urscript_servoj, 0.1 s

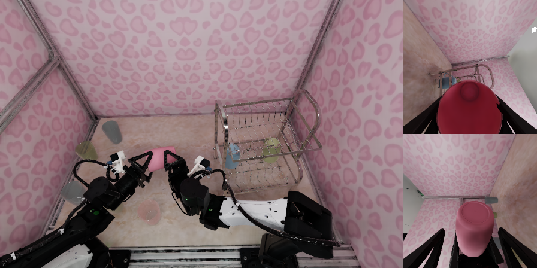R joints 68 81 43 37 39 90, 254 40 274, 87 49 -1, -1 -1 -100, 90. L joints -35 48 19 35 3 -82, 267 106 269, 79 -61 8, -15 -6 99, 77. Camera -132 -77 875, 64 1 -76, -1 -100 -2
servoj([1.1935, 1.4080, 0.7538, 0.6509, 0.6839, 1.5635]) # right
rq_move(9) # right
servoj([-0.6099, 0.8413, 0.3348, 0.6073, 0.0458, -1.4236]) # left
rq_move(45) # left

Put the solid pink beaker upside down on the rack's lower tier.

servoj([1.1554, 1.4822, 0.8006, 0.6739, 0.6354, 1.5763]) # right
rq_move(7) # right
servoj([-0.6081, 0.8400, 0.3346, 0.5989, 0.0491, -1.4224]) # left
rq_move(155) # left
